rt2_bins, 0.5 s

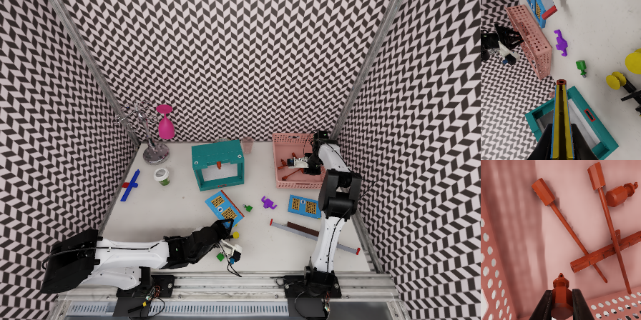R 474 -362 78, 25 8 -96, 97 -6 25, 20. L 192 -3 128, 72 -56 -42, -10 50 -86, 14. Camera -119 -55 878, 64 1 -77, 0 -100 -1

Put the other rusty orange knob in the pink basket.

0 128 128 126 129 127 128 224 128 128 128 128 128 128 255
